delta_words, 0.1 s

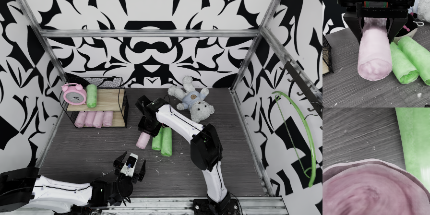R -61 781 447, -22 97 7, 92 24 -33, 38. L -108 762 305, 29 21 93, 92 21 -33, 86. Camera 899, 1 79 62, 100 -2 0

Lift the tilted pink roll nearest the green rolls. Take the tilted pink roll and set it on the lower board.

R left 3 up 2 tipaway 0 close 38 L left 5 down 14 tipnear 1 tipleft 4 open 1
